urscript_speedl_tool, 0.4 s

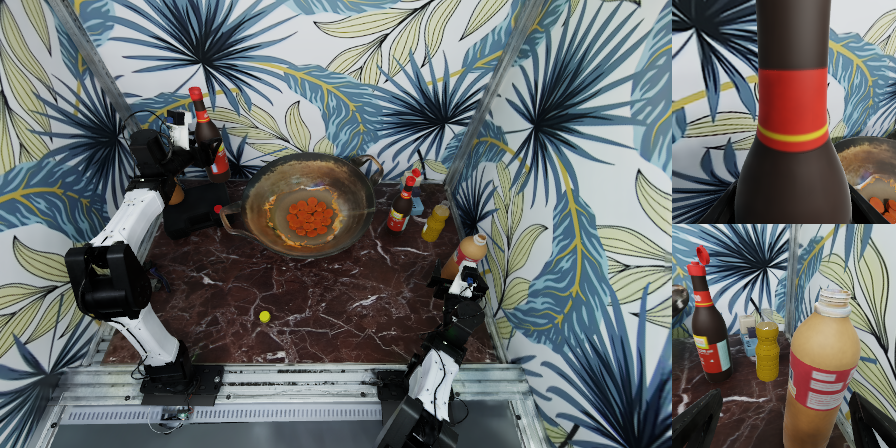R 353 712 383, 25 1 97, 97 -4 -25, 92. L -340 546 691, 43 9 90, 90 -4 -42, 67. Camera 902, 3 81 59, 100 -4 0

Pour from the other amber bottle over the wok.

speedl(in_tool([0.001, 0.000, 0.001, 0.01, -0.01, 0.00]), a=5) # right
rq_move(0) # right
speedl(in_tool([-0.002, 0.000, -0.001, -0.01, 0.00, 0.00]), a=5) # left
rq_move(184) # left
